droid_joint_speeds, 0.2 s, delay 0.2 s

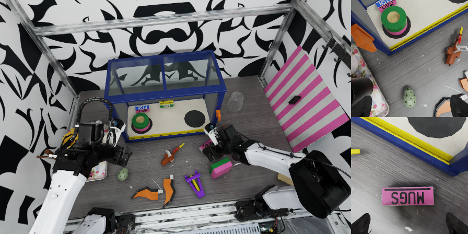R joints 26 79 31 -8 -3 -5, 281 -158 53, 49 30 -82, 53 -85 0, 95. L joints -12 56 57 -56 8 16, 244 229 212, 50 -25 -83, -49 -87 -3, 94. Camera -93 30 889, 56 -4 -83, -10 -99 -3

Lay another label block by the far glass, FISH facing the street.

[0.00, 0.00, 0.00, 0.00, 0.00, 0.01, 0.00, -0.02, -0.01, -0.01, 0.01, -0.02, -0.02, 0.00]
